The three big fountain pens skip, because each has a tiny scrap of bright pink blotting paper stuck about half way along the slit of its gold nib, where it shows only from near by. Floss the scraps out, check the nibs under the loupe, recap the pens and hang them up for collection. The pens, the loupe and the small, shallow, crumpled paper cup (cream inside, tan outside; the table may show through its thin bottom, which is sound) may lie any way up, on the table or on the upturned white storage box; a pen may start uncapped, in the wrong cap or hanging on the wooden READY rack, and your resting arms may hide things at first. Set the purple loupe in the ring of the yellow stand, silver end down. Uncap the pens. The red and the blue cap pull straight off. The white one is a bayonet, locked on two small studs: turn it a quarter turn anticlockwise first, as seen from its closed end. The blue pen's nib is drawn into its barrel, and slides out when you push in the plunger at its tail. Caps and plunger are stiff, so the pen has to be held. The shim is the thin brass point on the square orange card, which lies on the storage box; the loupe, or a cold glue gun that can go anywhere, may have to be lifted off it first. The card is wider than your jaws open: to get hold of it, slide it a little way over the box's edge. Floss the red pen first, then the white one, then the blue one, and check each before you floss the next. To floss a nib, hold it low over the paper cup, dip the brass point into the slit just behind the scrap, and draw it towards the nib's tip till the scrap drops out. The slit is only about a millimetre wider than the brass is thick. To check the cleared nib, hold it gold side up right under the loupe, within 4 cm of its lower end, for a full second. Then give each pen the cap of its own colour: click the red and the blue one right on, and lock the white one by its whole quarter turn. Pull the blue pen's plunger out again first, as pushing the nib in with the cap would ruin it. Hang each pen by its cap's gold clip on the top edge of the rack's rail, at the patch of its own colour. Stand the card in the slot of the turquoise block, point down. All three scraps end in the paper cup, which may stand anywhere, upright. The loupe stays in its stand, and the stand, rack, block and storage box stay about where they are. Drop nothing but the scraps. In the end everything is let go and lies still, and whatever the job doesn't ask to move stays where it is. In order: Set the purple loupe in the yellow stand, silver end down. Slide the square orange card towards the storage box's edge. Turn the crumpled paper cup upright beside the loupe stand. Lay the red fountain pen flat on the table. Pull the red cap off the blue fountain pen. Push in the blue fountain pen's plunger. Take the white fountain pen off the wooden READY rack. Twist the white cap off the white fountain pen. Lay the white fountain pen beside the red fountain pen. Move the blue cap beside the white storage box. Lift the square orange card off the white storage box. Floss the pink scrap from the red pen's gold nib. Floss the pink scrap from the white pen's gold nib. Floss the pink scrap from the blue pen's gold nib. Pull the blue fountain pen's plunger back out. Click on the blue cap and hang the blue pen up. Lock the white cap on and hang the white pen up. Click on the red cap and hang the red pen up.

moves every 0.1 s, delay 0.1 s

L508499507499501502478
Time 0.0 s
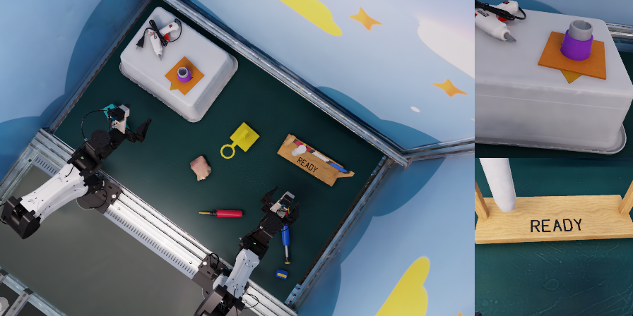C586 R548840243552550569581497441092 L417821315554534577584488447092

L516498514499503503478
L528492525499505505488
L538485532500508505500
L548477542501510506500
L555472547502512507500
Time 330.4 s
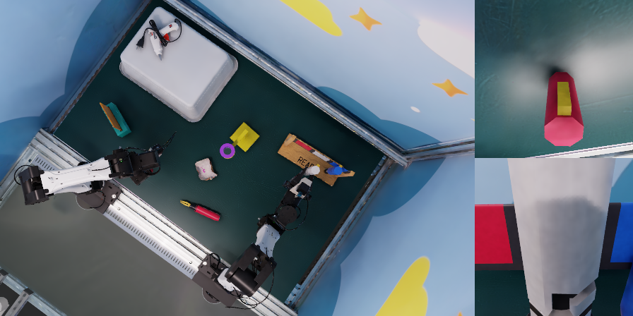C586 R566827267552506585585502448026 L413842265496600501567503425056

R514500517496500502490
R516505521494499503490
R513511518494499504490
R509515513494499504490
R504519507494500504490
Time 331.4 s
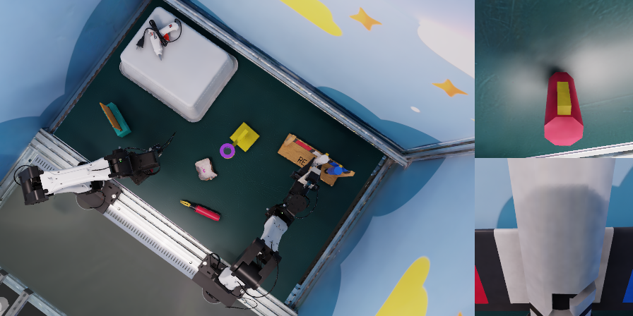C586 R573827275552509585585502448026 L413842265496600501567503425056

R500503501
R500504500
R500503500
R500504500
R500503500
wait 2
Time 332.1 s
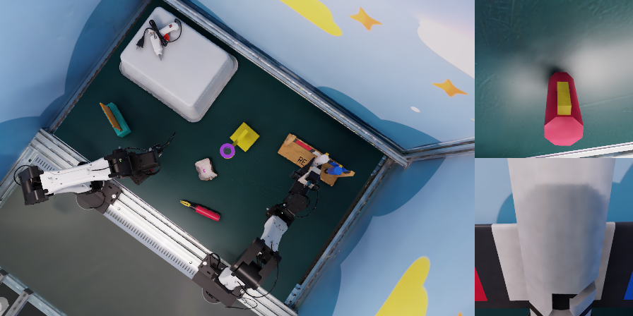C586 R573828275552511585585503448026 L413842265496600501567503425056

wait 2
R500502501
R500504501
R499507502
R498508502501499498490
R498512502
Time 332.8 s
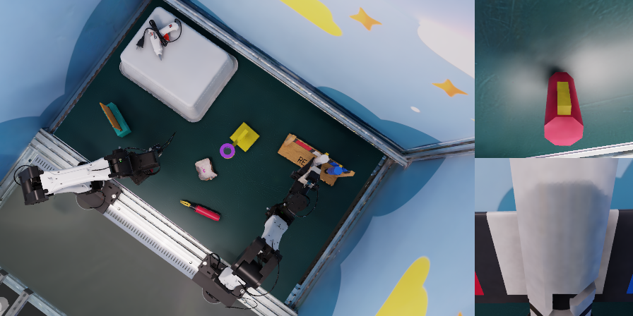C586 R573829275552511585585503448026 L413842265496600501567503425056

R497517502
R497521501
R497521500
R496519499
R496516499
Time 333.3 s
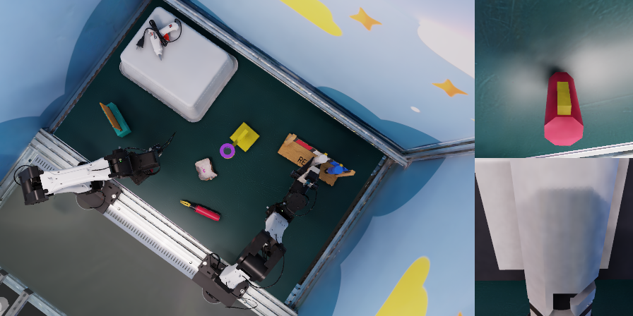C586 R573835276552510585585502448026 L413842265496600501567503425056

R496510498
R496508498
R495507498
R495507498
R495507498
R495507498
R496506498
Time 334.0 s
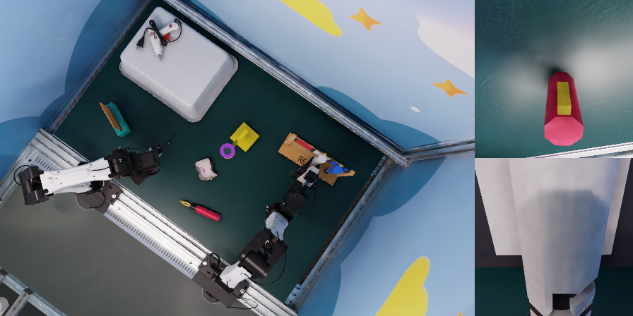C586 R573838276551510585586502448026 L413842265496600501567503425056

R497503498
R499501498
R499502499
R500502499
R500502499
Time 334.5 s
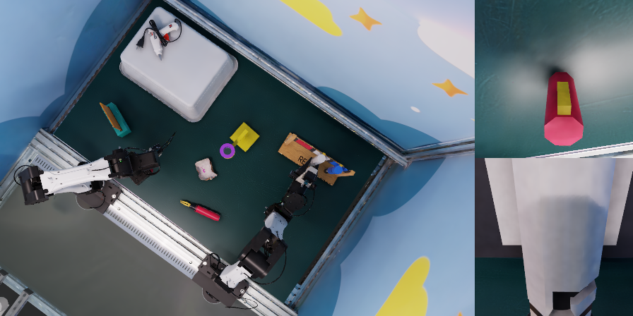C586 R572838276551509585586502448026 L413842265496600501567503425056

R500502499
R500502499
R500502500
R500502500
R500502500
R500502500
R500503500499500501525
R500502500499500501525
R500502500499500501522
hold
R500497500
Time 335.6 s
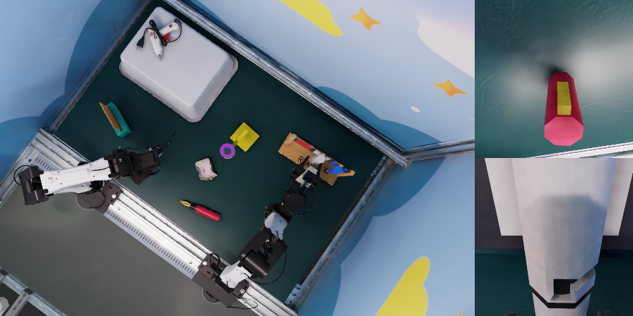C586 R572839276551511585586502448049 L413842265496600501567503425056

R501496500
R501496501
R501496501
R499496498
R497496495
R491495486
R487492478
R479484472500499497500
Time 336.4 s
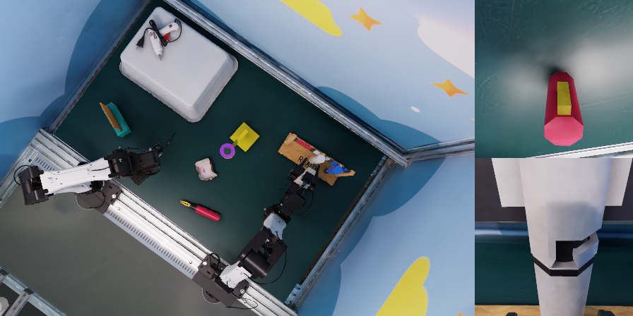C586 R570843273551516585586502448049 L413842265496600501567503425056

R475474472499497495500
R460472473490491494505
R448476474480485495505
R435487474470479496500
R425500474463475498500
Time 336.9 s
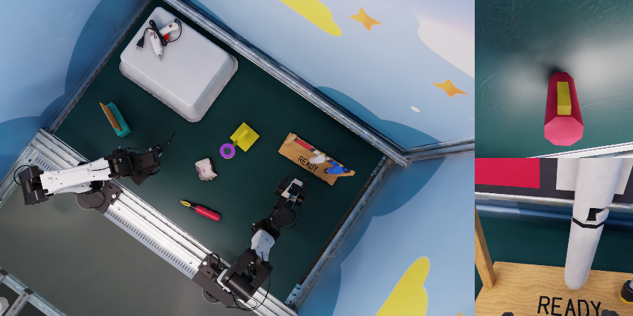C586 R556835261545523586589493455054 L413842265496600501567503425056

R424518473459474500500
R428531470458474503500
R428534467456472503500
R425525465457469502500
R420521463458466500500
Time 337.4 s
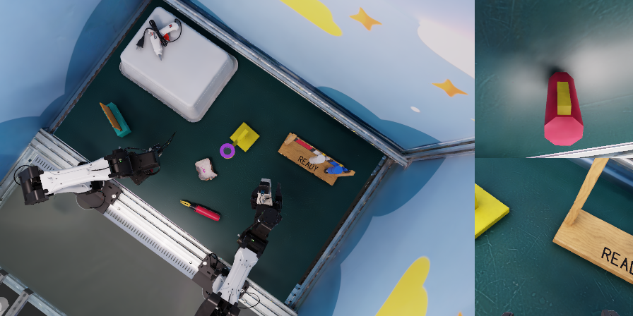C586 R526835253516562577597477498054 L413842265496600501567503425056

R420523459459465499500
R422530455459465496500
R427533453459465494500
R431532454460464490500
R436530456461464486500
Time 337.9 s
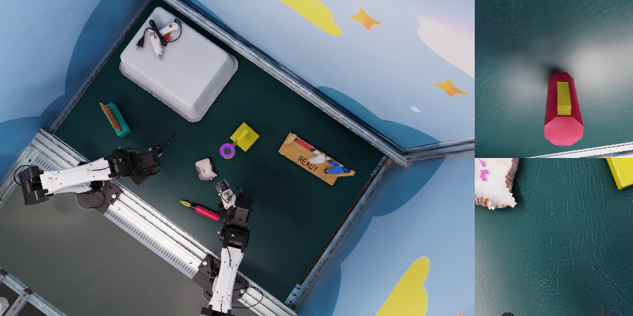C586 R496842243491588547585483549054 L413842265496600501567503425056

R440526457465464483500
R444523458467464480500
R459517465474471482500
R473512472479478484500
R492504480487489489500
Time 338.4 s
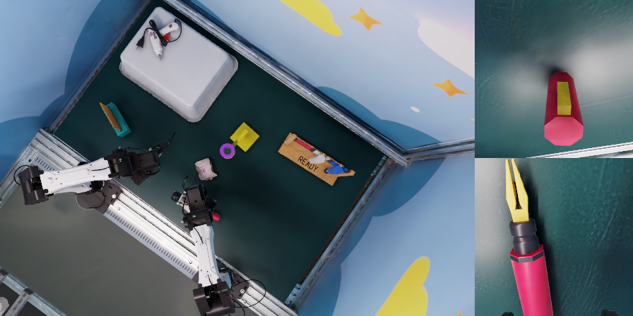C586 R469852231496600505547497588054 L413842265496600501567503425056

R502499488492496493500
R506496492495499496500
R505496493496500497500
R504497494497500497500
R504497495497500498500
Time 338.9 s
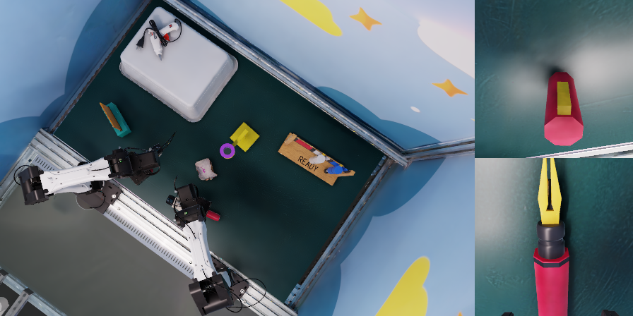C586 R467853229502600499542500591054 L413842265496600501567503425056

R503498496497500498500
R502498497
R501500498
R501501498
hold
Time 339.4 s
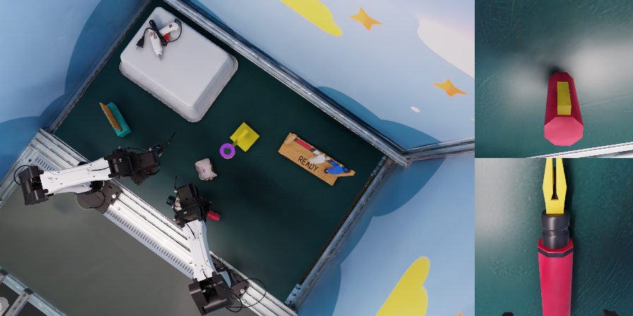C586 R468852227504600497542501591054 L413842265496600501567503425056

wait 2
R500505500 L502503500
R499510500 L503505500
R499521499 L504513499
R500532498 L505520498500501500500
R500536497 L504528498
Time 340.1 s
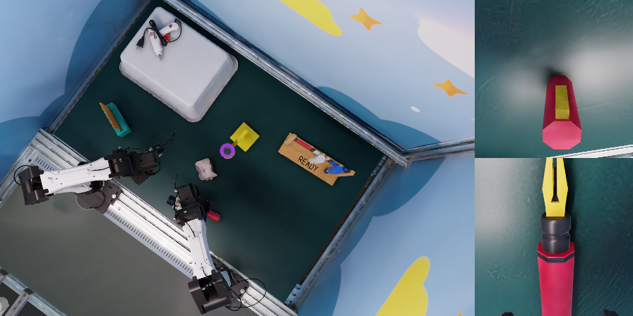C586 R468855227505600496542502591054 L414843265497600501567503425056

R500534500 L505532498
R499524503503499501500 L505530500
R498517504504499501500 L505525500
R498510503503499501500 L506517500
R499507501 L505512500
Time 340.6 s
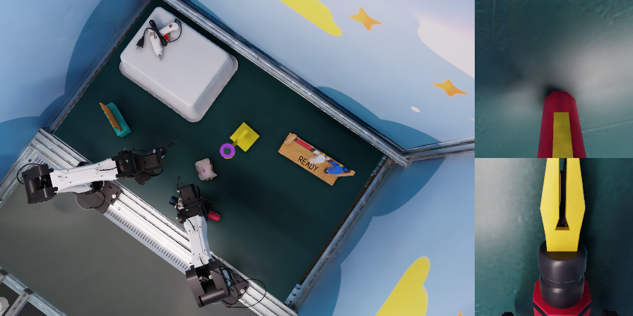C586 R469865227505600496542502591054 L414853265496600501566503425056

R500505499 L503508500
R500505497 L501507499
R500504497 L499506499
R501504497 L498506498
R501504497 L498506498
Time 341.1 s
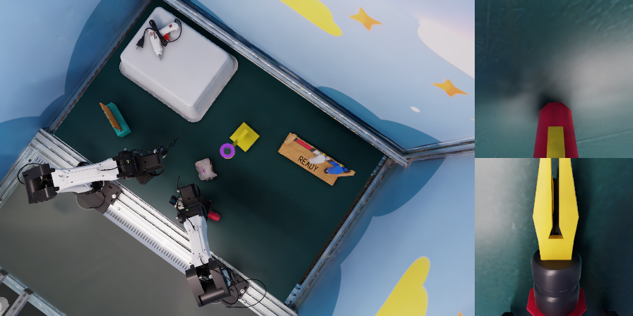C586 R469866227505600497541501591054 L415854265498600501566502425056

R500503497 L498505498
R500501499500500500460 L499503499499500502460
R500501499500500500460 L500501500500500501460
R500501498500500501464 L500500500500500500461
R500501497499500501476 L500500500500500500475
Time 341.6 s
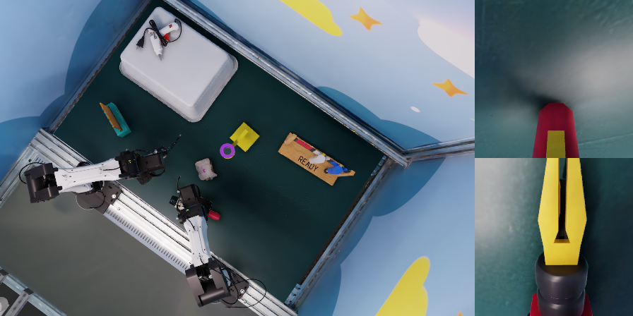C586 R469866227505600498541500591026 L414856265496600501566503425027

R500501497499500500476 L500500500500500500475
R500501496499500500475 L500500500500500500475
R500501496
R500501497
R500501497
R500501497
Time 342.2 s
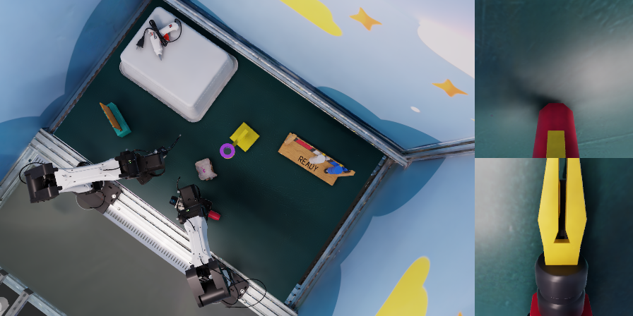C586 R469866227505600498541500591026 L414856265496600501566503425027

R500501497
R500500497
R500501497
R500500497
R500501497
R500501497
R500501497
R500500497
R500500497
R500494497 L500493500
R500486497 L500486500
R501469501501500501490 L503468501501498497490
R502453506504499503490 L507451502502496493490
R505434525515497507490 L515434504505488482490
R508423539524496510490 L518425505507482473490
R514420546530494511490 L520422505506476466490
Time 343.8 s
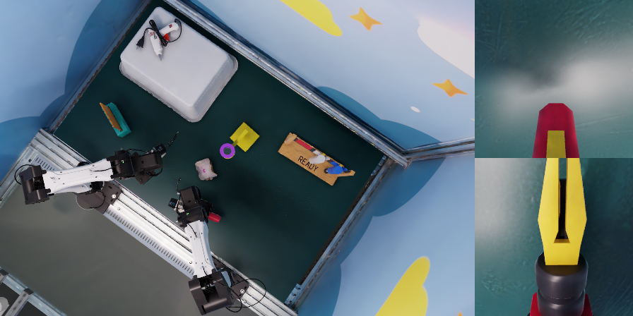C586 R470856228502600501539498592026 L418842266507600503570498429027

R516421548533492510490 L522421507504473462490
R515421550535490508490 L526420510501471459490
R514418553538490506490 L531418511499470456490
R513414557541489504490 L535414512496471452490
R514409559543490502490 L537410512493472449490
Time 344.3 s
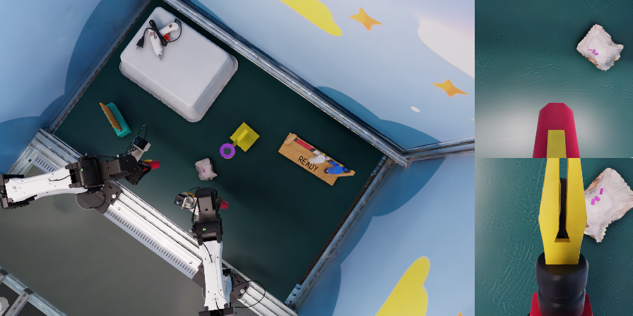C586 R477832241490594534535471589026 L426816267547587515581464453027

R514411557542491500490 L535411513491475450490
R513412554542492498490 L534412512490479451490
R514409553544493496490 L534407512487481448490
R516401555547494494490 L534399511485482444490
R518391557550495491490 L532395511483485441490
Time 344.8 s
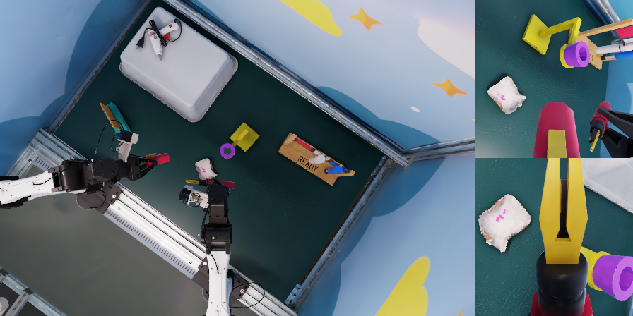C586 R482812257486576564527441576026 L438792270579557525561423482027

R519383558552496489490 L529394510482487441490
R520381556553497486490 L520412509486491451490
R522382555552499484490 L513429507490494462490
R519389550549500483490 L506451504494496474490
R515392544547500483490 L502465503497497482490
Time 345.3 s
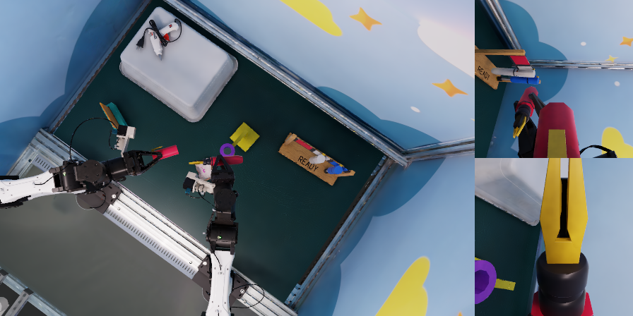C586 R488787276489542590514411543026 L449767273594517530517402504027

R502405529539499487490 L498473502500498487490
R491418516532497491490 L497478502501498490490
R487432506525497495490 L497480501502499492490
R485441502521497497490 L497481501502499492490
R492448501518499499490 L497483501502499493490
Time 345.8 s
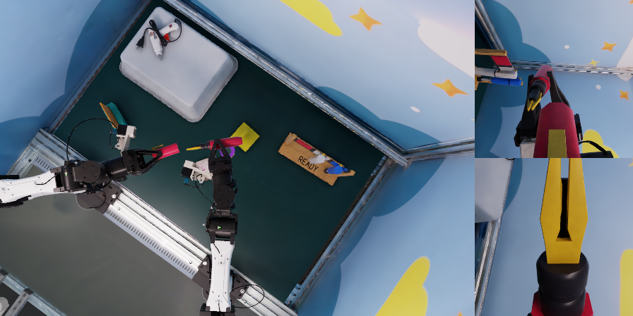C586 R486773286487520597501402520026 L450764273594511531509401507027

R498451500516500499490 L497486501501499495490
R503453500516501500490 L497491500501500497490
R503454500515502500490 L497494499
R503453500515502500490 L498496499
R504454500515502500490 L499498499
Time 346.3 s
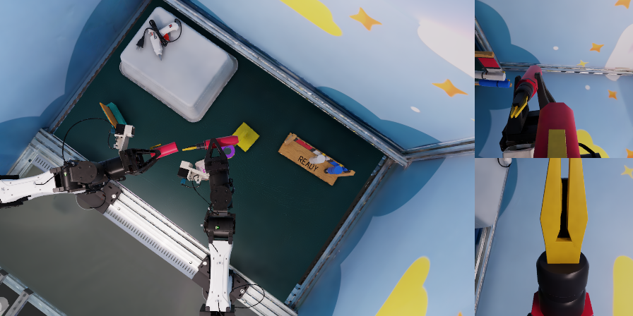C586 R484771286486518597500402518026 L449760274595506532504400506027

R503458500514502500490
R503470500511501500490
R502483499506501500490
R502492499503501500490
R502496499
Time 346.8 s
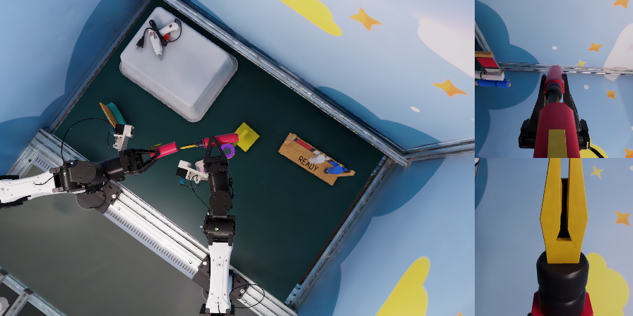C586 R484761286486506599500400506026 L449760273595505532504400506027

R502498499
R502499499
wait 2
L500501499501502498490
L500502498501503497490
L500502498501503497490
L501504499
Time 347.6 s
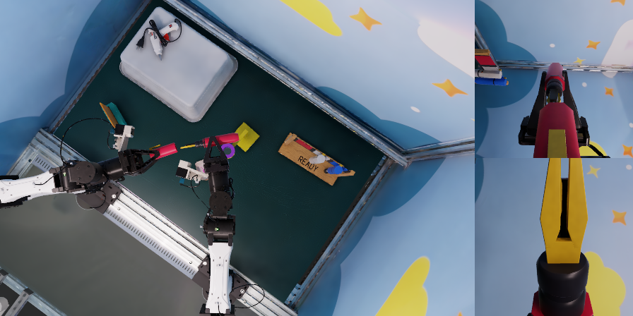C586 R485760286486505599500400505026 L449759273595503530502400505027

L502505501
L502506501
L502507501
L501506501
R495500499500499500490 L500502501
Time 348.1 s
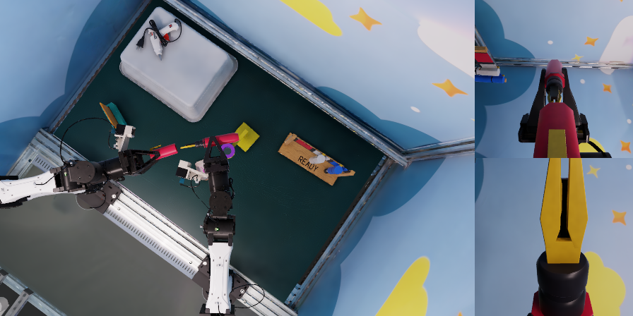C586 R485760286486505599500400505026 L449760272596503529501400505027

R491500499500498500490
R488501498500497500490
R485500498500496500490
R481500497500495500490
R477500497500495500490
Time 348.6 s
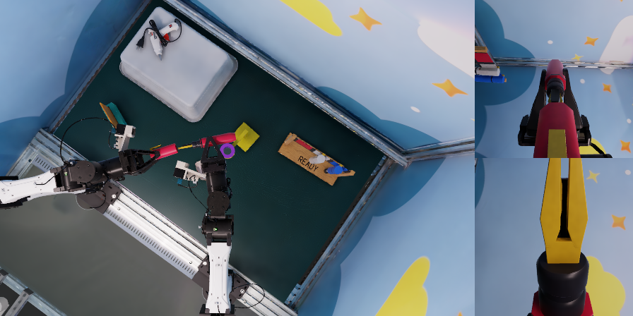C586 R482760286484505599500400505026 L449760273596502529501400504027

R476500496500494500490
R476501496500494500490
R486501497500496500490
R492501498
R496501499
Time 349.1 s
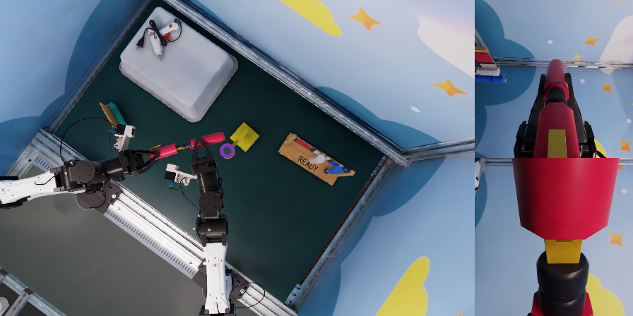C586 R474760285478505598500400505026 L449760273596502529501400504027

R496502499
R496501499
R496501499
R497501499
R497501499
R498501499
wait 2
R500502500
R500503500
R500503500
R500503500
R500503500
R500503500
R500502500
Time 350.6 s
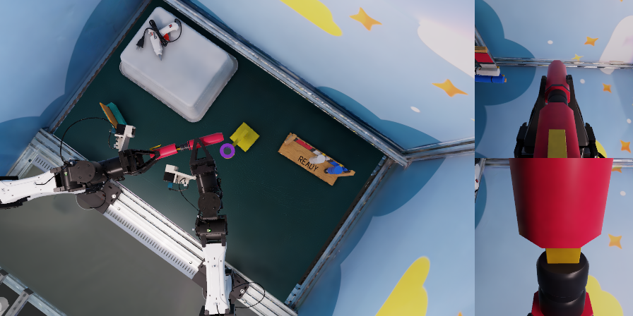C586 R474760285478505597500400505026 L449760273596502529501400504027

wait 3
L501501498
R499500500 L501501496500501500490
L501501496
R498500500 L501500497
R497500500 L501499497
R497500500 L501499497
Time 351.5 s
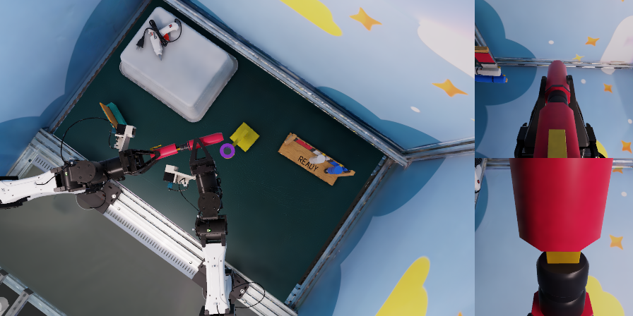C586 R473760285477505597500400505026 L449761273596503529501400505027

R498500500500500500490 L501499497
R498500500 L501499497
R495500500500499500490 L501499497
R492500499500498500490 L500499498
R491500499
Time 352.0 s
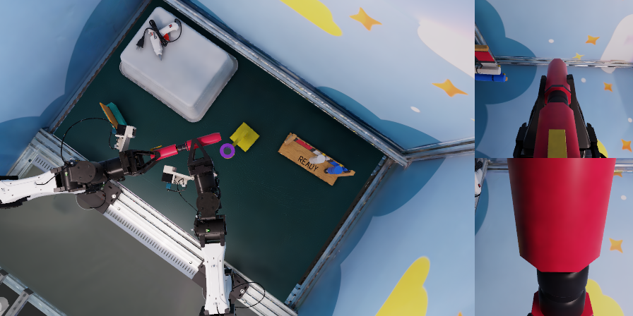C586 R472760284476505597500400505026 L449761272596503528501400505027

R491500499500498500490
R494500499
R497500500
hold
hold
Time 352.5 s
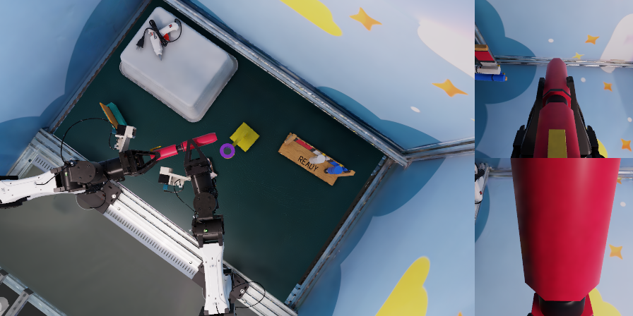C586 R469760284474505596499400505026 L449760272596502528501400505027

hold
R499499500 L502500500
R498499500500499501490 L504500501
R496499499 L508501502500499499490
R495499498500498500490 L511501503
R494499498500497500490 L513502503
R492499498500496500490 L514502503499499500490
R490499497500495500490 L512502503
R488499497500494500490 L510500502
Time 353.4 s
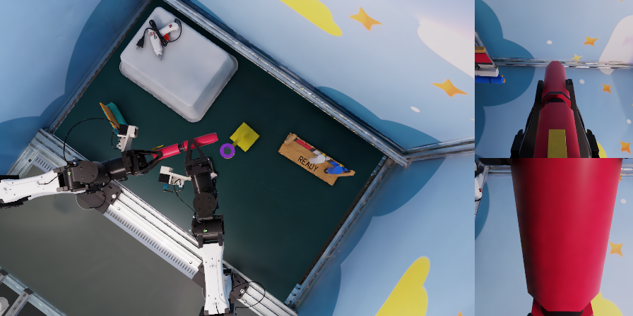C586 R470760284475505597500400505026 L451760273596502529500400504027

R490499497500495500490 L507499502
R491499498500495500490 L505498501
R496499499500498500490 L504499501499499500490
R500498500 L502498500
R500498500 L502498500
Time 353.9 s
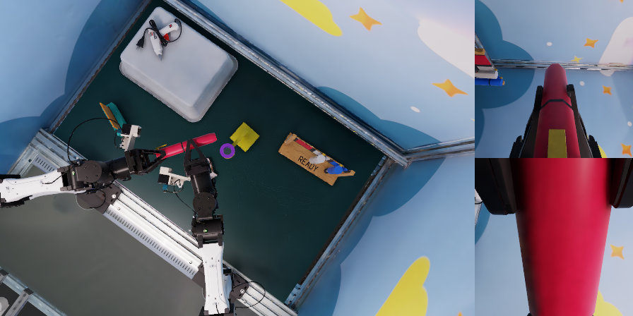C586 R469761284474506596500400506026 L453761273595501530500400504027

R500498500 L502498501
L502498501
L502498500
R499498500 L502498500
R499498500 L501498500
R499498500 L500498500
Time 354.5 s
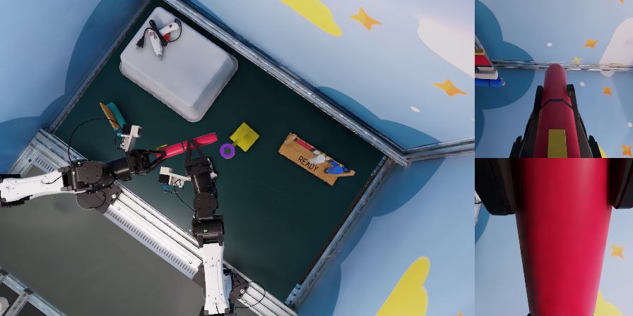C586 R469761284474506596500400506026 L453761273595502530500400504027

R498498500
R498498500
R498498500
R499498500
R499498500
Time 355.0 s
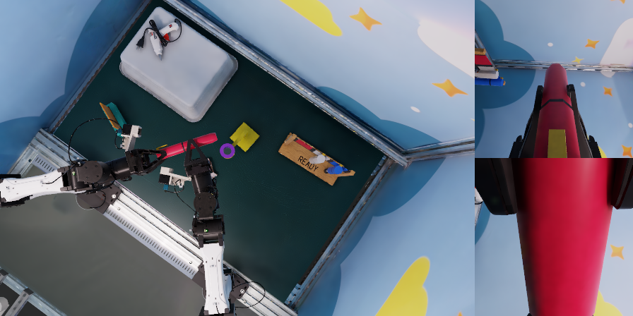C586 R469761284473506596500400506026 L453761273595502530501400505027

R499498500
R499498500
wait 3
L500500500500500499522
L500500500500500499522
L500501500500500500519
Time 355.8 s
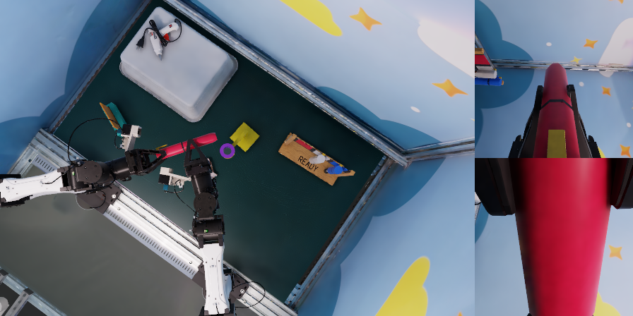C586 R469760284472505596500400505026 L453760273595501530500400505037

R502502501
R504502502500504500490 L500502500
R504502502500504500490 L500502500
R504502502499503500490 L500502501
R504502502 L500502500
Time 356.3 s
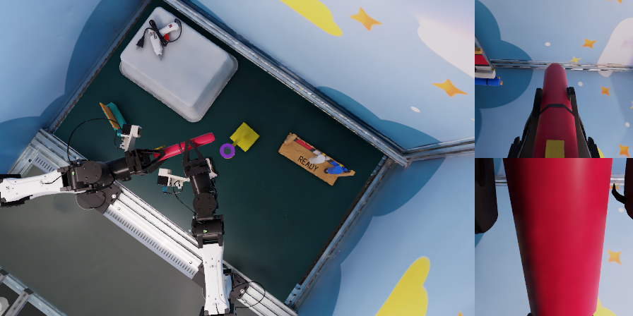C586 R467760284471505596500400505026 L453760273595501530499400505047

R503502501 L495502499
R503502501 L490503497
R502502501 L478503493
L468505490
R503503500499501502490 L465514492506500507500
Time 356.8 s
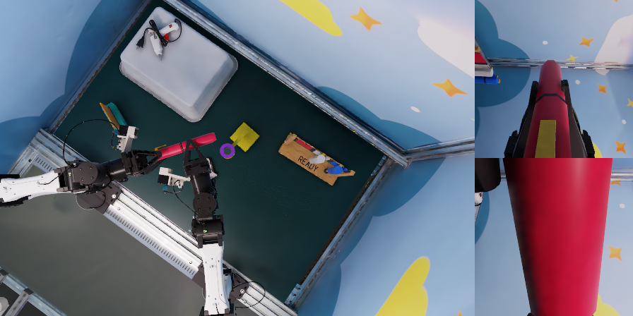C586 R468760284473505596500400505026 L448758271596499529497400505047

R505505500499502503490 L467523497512498513500
R520516497497506511490 L477541505524498526500
R534528495496511519490 L484555511533498537500
R552539491495516529490 L487563514539501544500
R561537488497520535490 L488567514542505548500
